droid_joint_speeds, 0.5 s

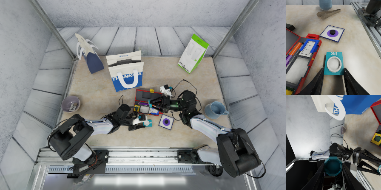R joints 21 83 30 45 -64 83, 253 -48 203, 9 99 -6, 0 -6 -100, 40. L joints -42 98 29 24 37 30, 192 -1 26, 3 -82 -57, -100 -4 0, 44. Camera 0 0 850, 43 0 -90, 0 -100 0

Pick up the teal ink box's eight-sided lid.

[0.00, 0.00, 0.00, 0.01, 0.00, 0.00, 1.00, 0.00, 0.12, -0.02, 0.13, 0.00, 0.00, 1.00]
